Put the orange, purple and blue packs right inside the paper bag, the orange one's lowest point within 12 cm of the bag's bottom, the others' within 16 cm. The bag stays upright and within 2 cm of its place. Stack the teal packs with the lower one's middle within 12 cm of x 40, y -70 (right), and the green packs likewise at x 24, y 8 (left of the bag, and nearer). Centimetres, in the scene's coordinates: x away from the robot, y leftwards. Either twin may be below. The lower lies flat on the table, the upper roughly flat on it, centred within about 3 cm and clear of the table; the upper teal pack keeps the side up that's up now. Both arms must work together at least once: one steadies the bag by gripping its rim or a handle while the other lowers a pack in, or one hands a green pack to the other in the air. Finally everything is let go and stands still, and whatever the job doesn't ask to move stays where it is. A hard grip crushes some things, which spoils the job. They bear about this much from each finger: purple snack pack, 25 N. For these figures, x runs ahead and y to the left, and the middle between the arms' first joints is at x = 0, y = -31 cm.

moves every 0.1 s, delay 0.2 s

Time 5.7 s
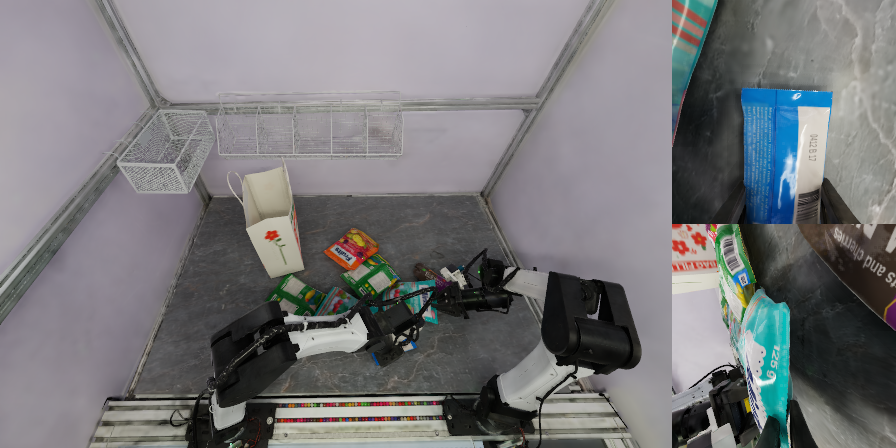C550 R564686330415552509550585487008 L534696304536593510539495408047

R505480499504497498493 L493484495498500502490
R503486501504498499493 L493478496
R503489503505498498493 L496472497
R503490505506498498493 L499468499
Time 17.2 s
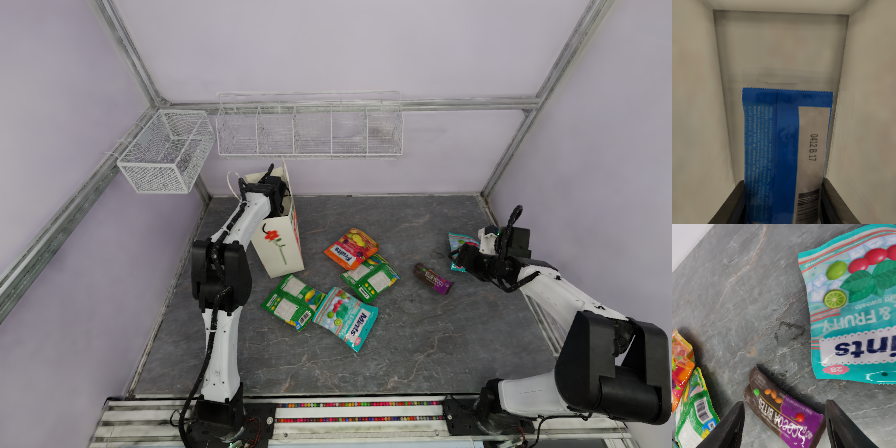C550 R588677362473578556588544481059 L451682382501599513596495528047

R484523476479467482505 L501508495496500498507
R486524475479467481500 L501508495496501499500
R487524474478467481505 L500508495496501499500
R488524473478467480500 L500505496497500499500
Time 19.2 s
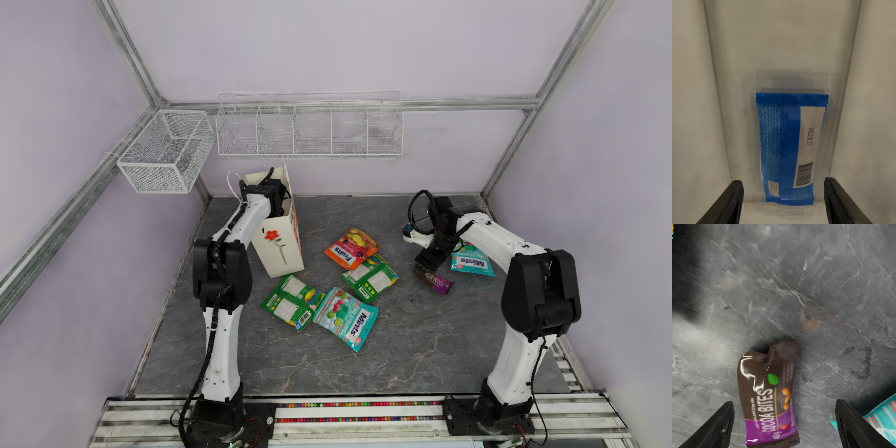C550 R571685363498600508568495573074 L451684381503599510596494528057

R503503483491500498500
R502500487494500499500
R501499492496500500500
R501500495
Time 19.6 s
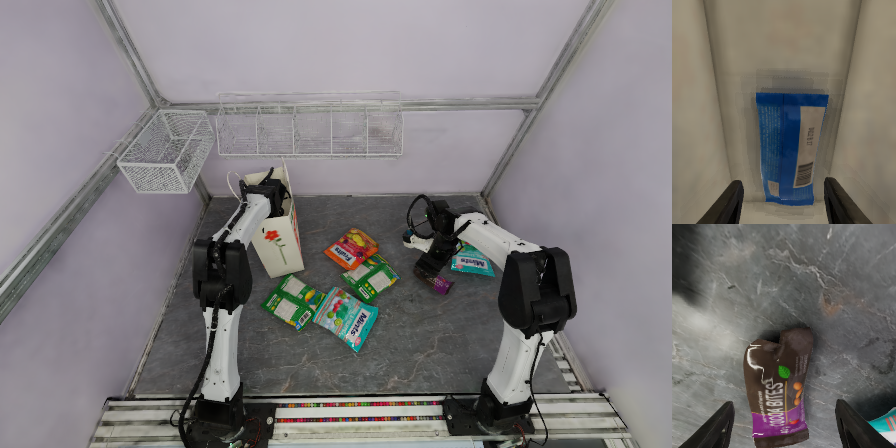C550 R572687359500600501568499574074 L451684381503599510596494528057

R500500498
hold
hold
hold
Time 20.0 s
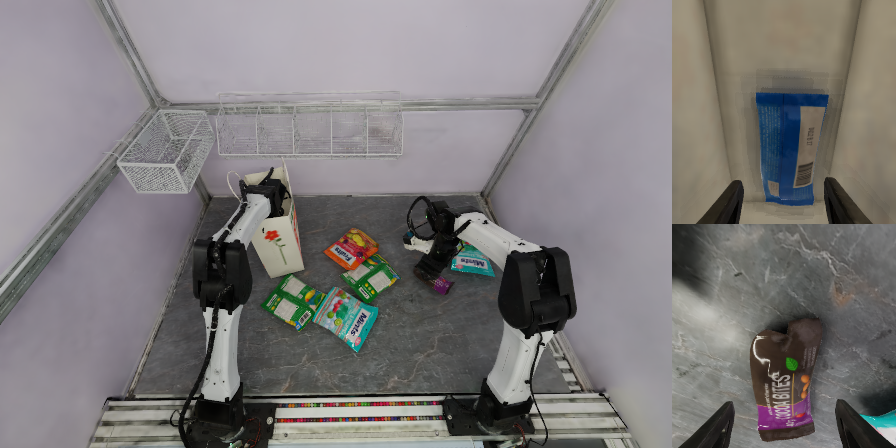C550 R572687357501600498568501574074 L451684381503599510596494528057

R499506501 L501492502502500500500
R499512501501501500500 L501485503504500500500
R498519501 L503466508509500500495
R498527499 L504449511514499500495
R498527498 L504430514518499501495
R498524499 L504417513521499502495
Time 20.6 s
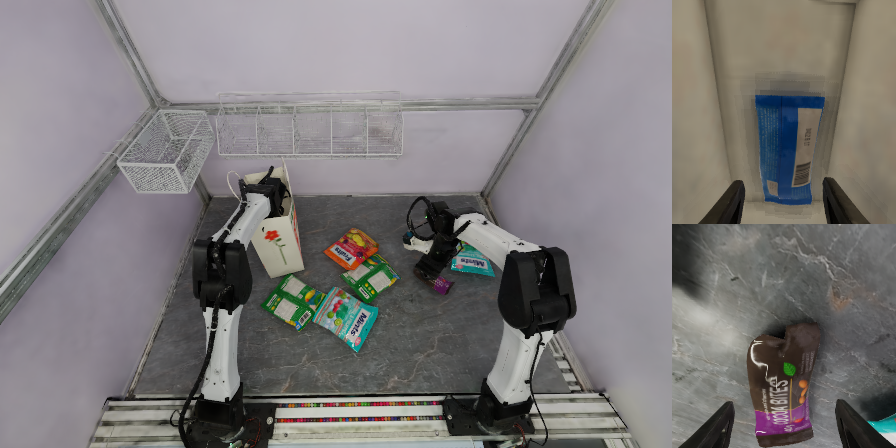C550 R572689358501600499568500574074 L451682382503599512596493528054

R498517501 L502411508523499504495
R499513500 L500414500522499506495
R499511499501502500495 L499419495521497508495
R499509497500502500495 L497420496522495509495
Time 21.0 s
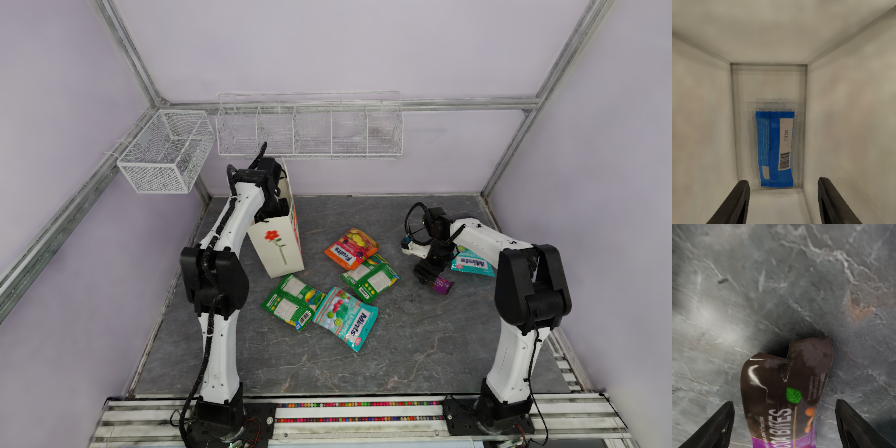C550 R572694358501600499567500574074 L451659387501594533596490526047

R499508497500502500495 L496426497523496510495
R499507497499502500495 L495430496523498510495
R499507496499502500495 L498435488521499509495
R500506497499502500495 L502439481520500507495
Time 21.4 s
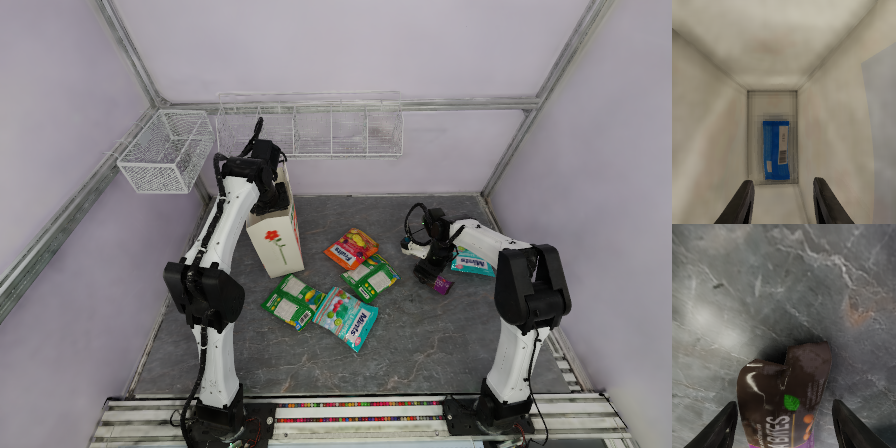C550 R572695358501600500568500574068 L451640386493587549596493526040

R500504497499501500495 L508447467516500504495
R500502499500501500495 L513451459514500501500
R500501500500500500495 L514457453514498500500
R500500500500500500495 L514463449514497499500
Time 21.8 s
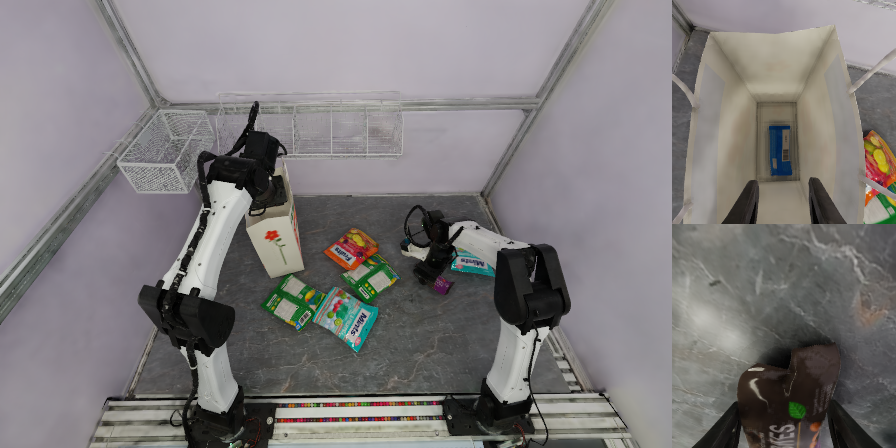C550 R572696357501600499569500573061 L453625376490579560597495522034

R500499500500500500495 L511475454513496499500
R500499500500500500495 L509481462513495499500
R500500500500500500495 L505486477512494499500
R500500500500500500495 L503489487510495499500
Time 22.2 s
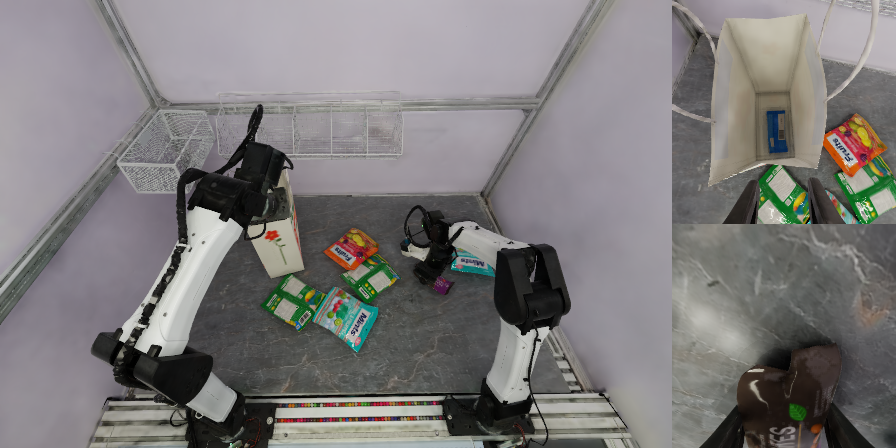C550 R572697357501600499569500573054 L458617358490574566598494520034

R500499500500500500495 L501490498509495498500
R500499500500500500495 L499491502507496498500
R500499500500500500495 L500491504507496498500
R500499500500500500495 L500491503507497498500
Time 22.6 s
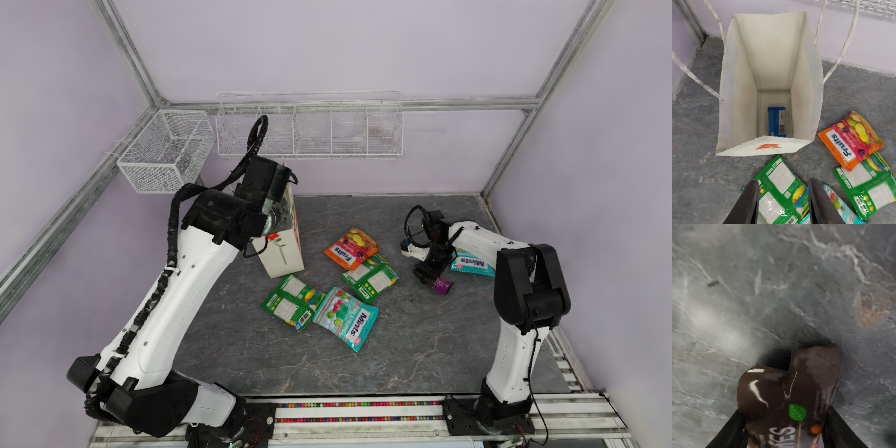C550 R572697357501600499569500573051 L459617354489572568597495522034

R500499500500500500507 L501491503507497498500
L501491503506498498500
L501491502505499499500
L500493502504499499500
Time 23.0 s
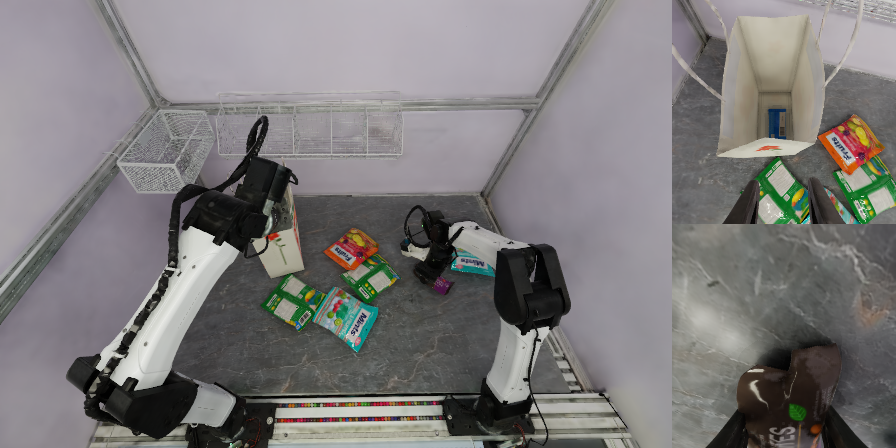C550 R572697357501600499569500573050 L459617355488571569597494524034

L500496501
hold
hold
L500502500
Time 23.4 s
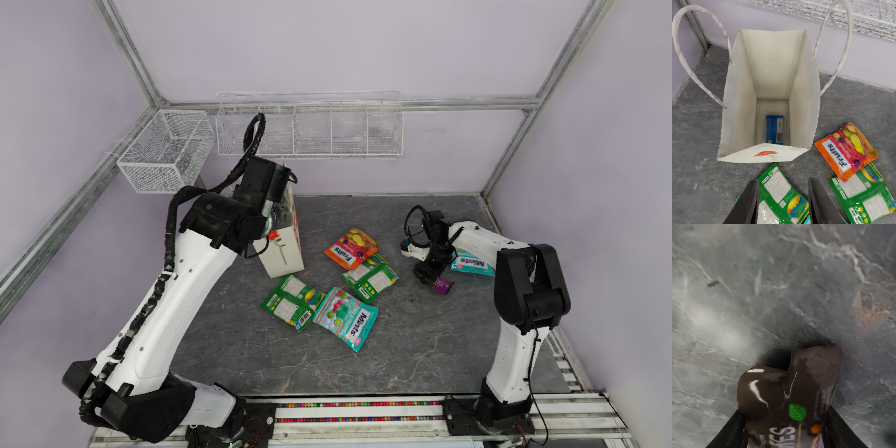C550 R572697357501600499569500573051 L459614355488568573597491524034

L500502500
L501502500
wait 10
R500492501 L504503496499501499500
R500485501 L509506493500503498500
R498469501500500501500 L521511483500507495506
R496456502501501502500 L530513474502509492506
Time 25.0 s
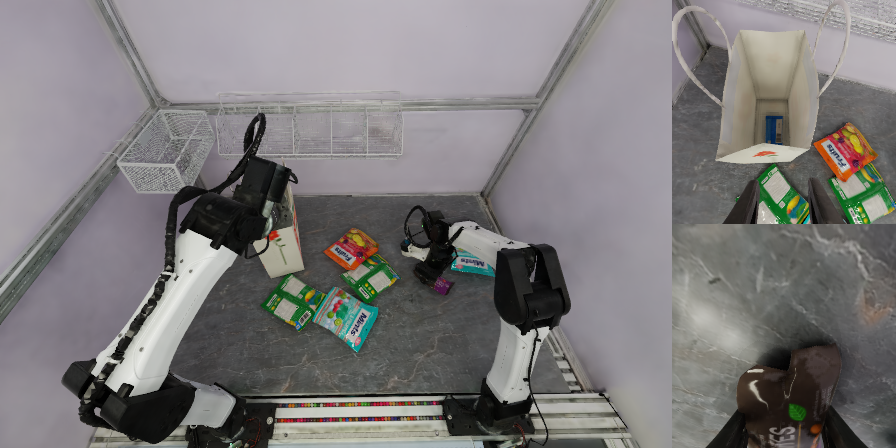C550 R572696357501600498569501573051 L459615355488568572597492524034

R483448500498505507500 L542509467505512487511
R471446496496508513500 L548507464506514483507
R454449493492513520500 L547506468506513482509
R444455489488517525500 L544506472505512483506
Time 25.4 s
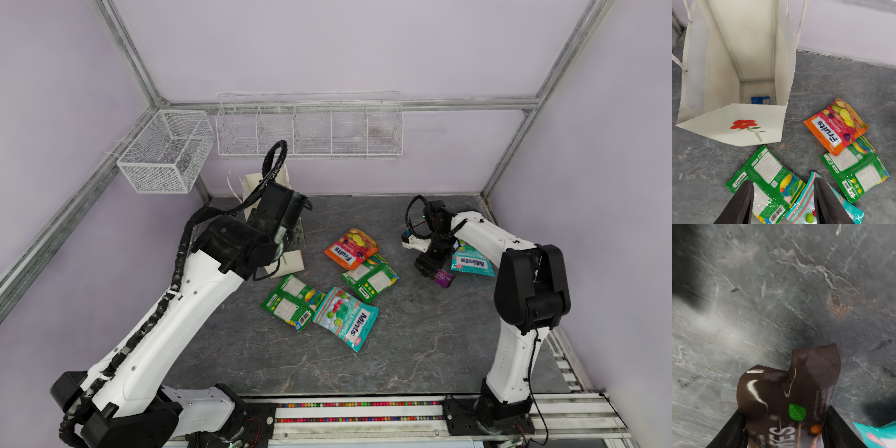C550 R570686359499600498570503571051 L469623346498570571599489513044

R437461487484520528500 L537504480505509485507
R434468487481521529500 L531502484504507486500
R432471487480522530500 L522497490504504488500
R431469489481522531500 L516494494504503490500
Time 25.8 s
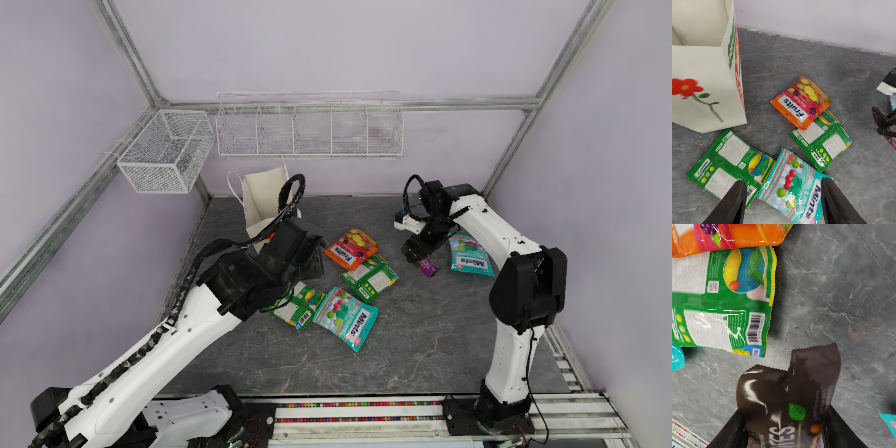C550 R551669360473596494578526558050 L483629335517568571597477498054

R430464492482522532500 L510492498503501492500
R429461496483522533500 L506492499503501494500
R430460501485522533500 L504493500502500495500
R431458504487522533500 L503494500502501496500
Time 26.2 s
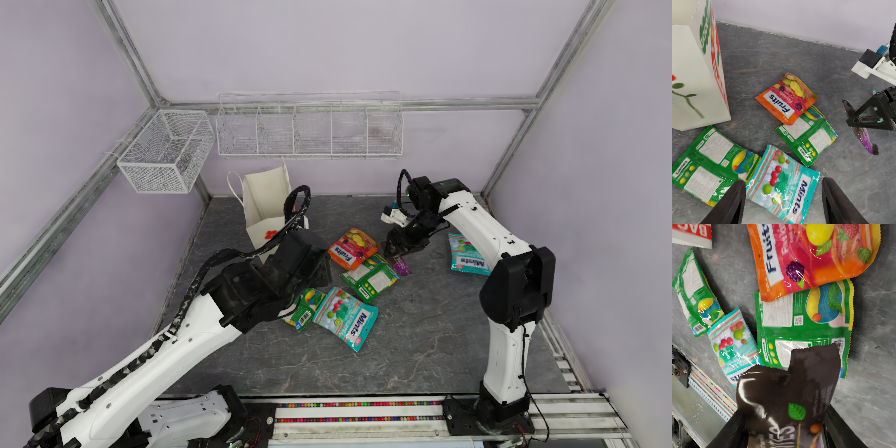C550 R532661356447584486577554534050 L486629333522566572596473496054

R437458505489520531500 L503494500502501496500
R443455504491518529500 L503494500502501496500
R450450506495516528500 L502494500502500496500
R454450507497515527500 L502496500
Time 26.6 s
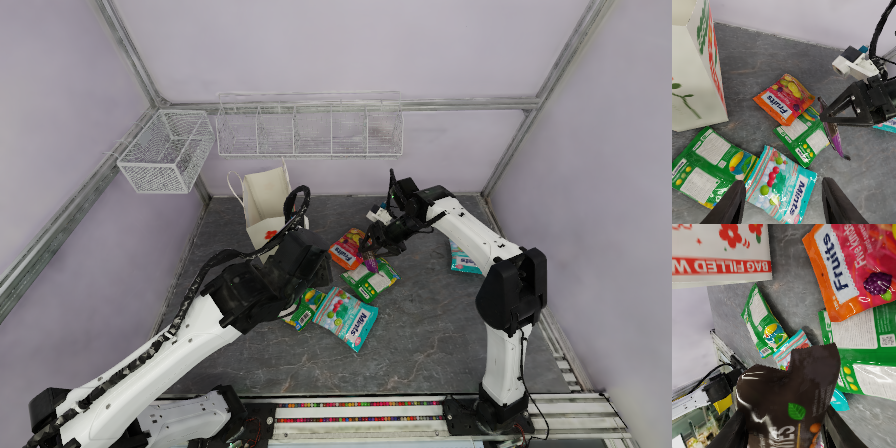C550 R514657355428568488568573507050 L486628333523565573596471495054

R458451508499513526500 L501498500
R460452509500512525500
R462453509501511523500
R465453508502510522500
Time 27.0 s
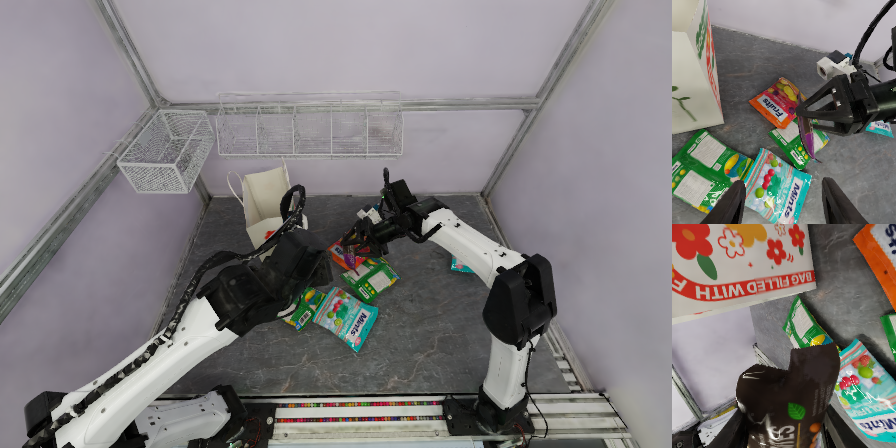C550 R503652355417556494556583492050 L487627333525563574595469495054

R473455507504507520500
R480457506506506517500
R489461506508504513500
R494465505509502511500
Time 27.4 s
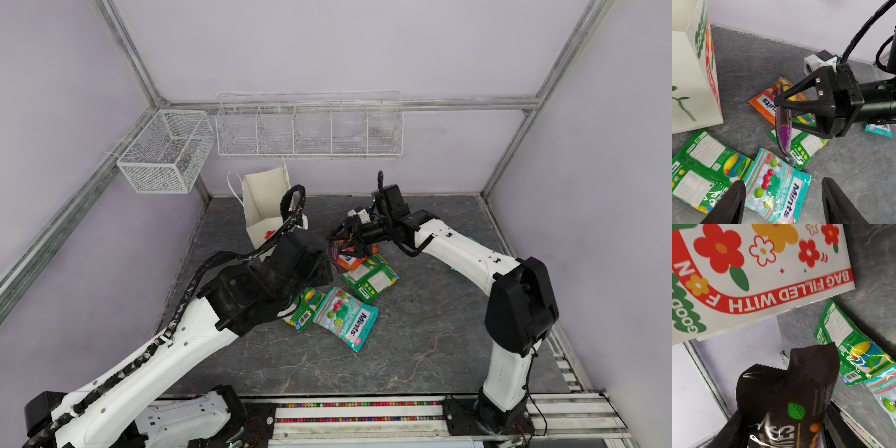C550 R493648356410545500544588480050 L487627333525563573595468495054

R497468503510501509500
R499471502510500508500
R499473501510500507500
R499473501511499507500
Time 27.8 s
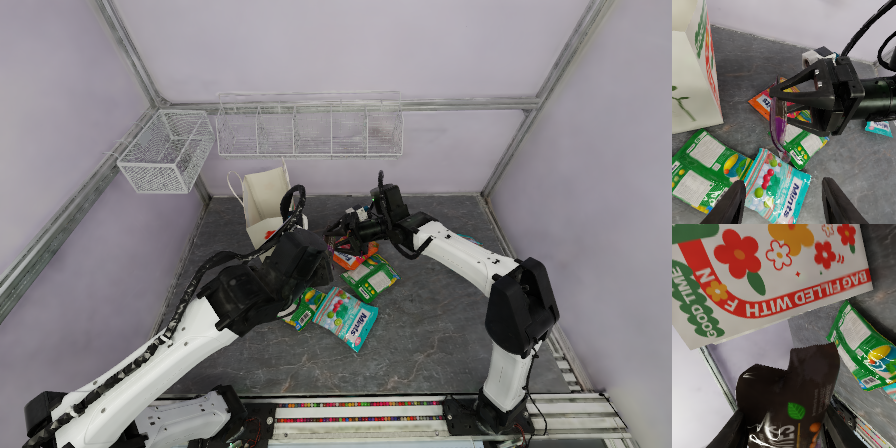C550 R491646357409541502539589477050 L487627333525563573595468495054

R499475501510499506500
R499481502508499505500
R499490502505499503500
R499498502
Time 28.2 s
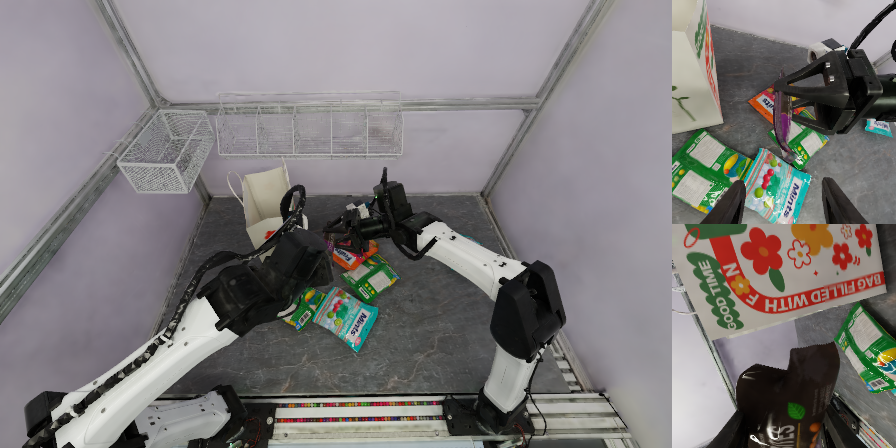C550 R491640357407537505535592482050 L487627333525563573595468495054

R500502501
R500503501
R500504500
R500504500
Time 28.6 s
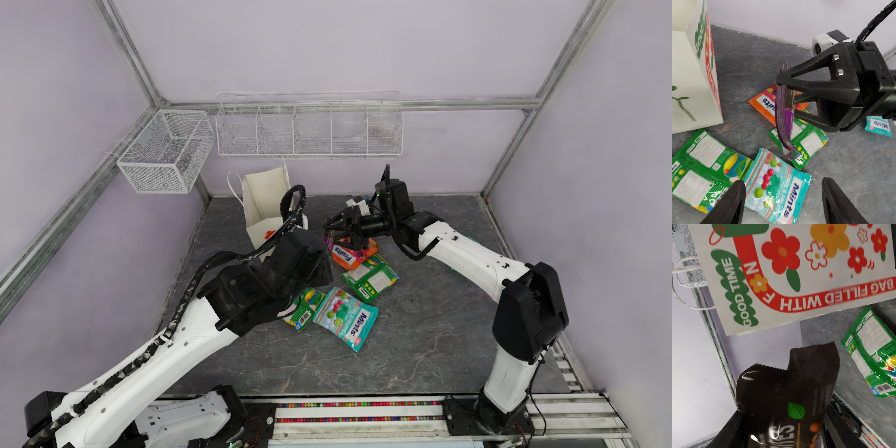C550 R491638357406534505533593486050 L487627333525563573595468495054

R500504501
R500504501
R500504501
R499504500
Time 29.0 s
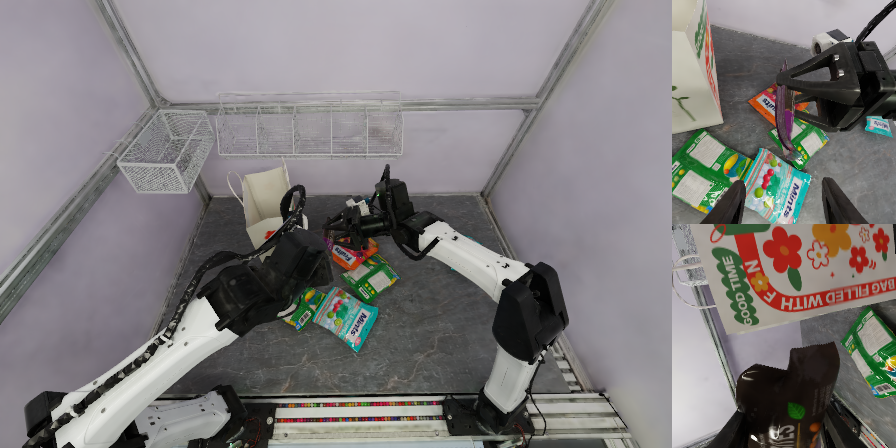C550 R491638357406534505533593487050 L487627333525563573595468495054

R500504500
R500503500
R500504501
R500503501
R500503501
R499503500
R499503500
R500503501 L501505506
R500503501 L503509511
R500502500 L507517522
L511522533
L512522534500501500495
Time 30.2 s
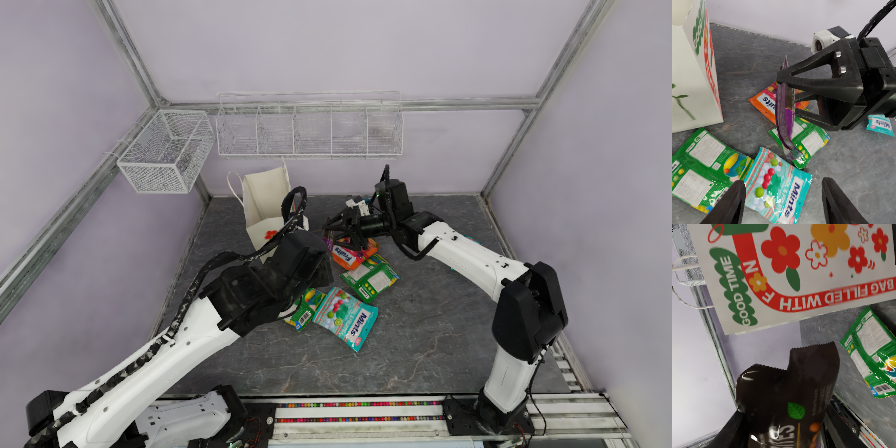C550 R491638357406534505533593486050 L487629334525564573595469495054

L513518530501502500495
L511507521503503499495
L508501515503502498495
L505499511503502498495
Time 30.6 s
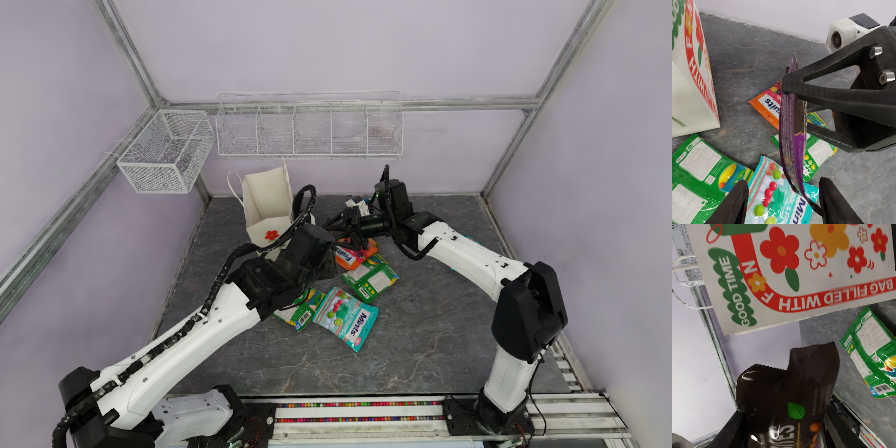C550 R491638357406534505533593486050 L489637341523566572595470497050

L503499510502501499495
L502501509501501500495
L501502508501501500495
L501502507501501500495
